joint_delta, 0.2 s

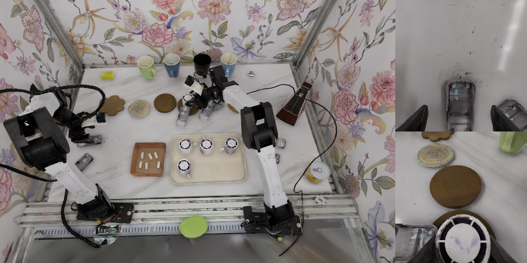R joints 23 145 118 -25 -44 -40, 508 36 53, 13 80 -58, 98 -18 -2, 56. L joints 29 107 76 -64 14 104, 295 428 57, 5 -26 -96, -96 -29 3, 69. Camera -137 -41 878, 50 3 -87, 7 -100 0

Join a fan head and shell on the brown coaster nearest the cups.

R500499500503497497499 L500500500500500500501
